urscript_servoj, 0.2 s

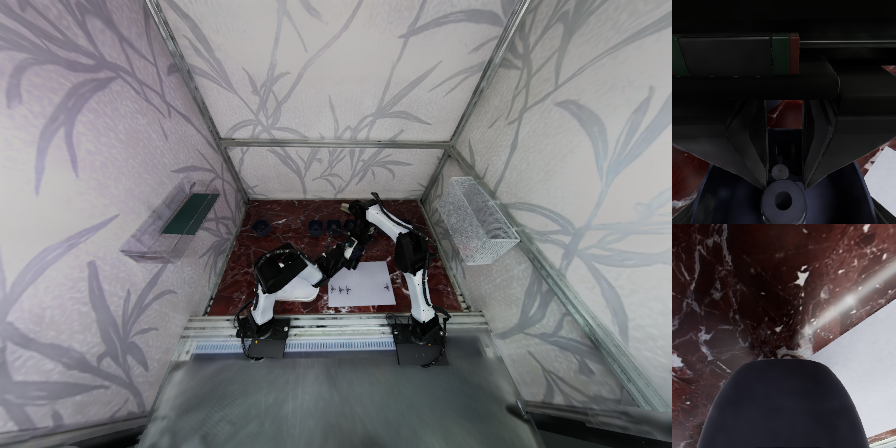R joints 29 129 114 -79 -9 69, 353 -74 93, -13 10 -99, -65 -76 1, 22. L joints -50 113 42 52 -11 -2, 331 -55 89, 73 -61 -31, -64 -77 -1, 84. Camera -140 32 867, 63 0 -78, 3 -100 2
servoj([0.5005, 2.2516, 1.9865, -1.3787, -0.1544, 1.2109]) # right
rq_move(194) # right
servoj([-0.8787, 1.9730, 0.7370, 0.9143, -0.1964, -0.0413]) # left
rq_move(25) # left

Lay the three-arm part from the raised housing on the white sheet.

servoj([0.5020, 2.2499, 1.9855, -1.3758, -0.1439, 1.2141]) # right
rq_move(244) # right
servoj([-0.8779, 1.9714, 0.7346, 0.9091, -0.1934, -0.0411]) # left
rq_move(44) # left
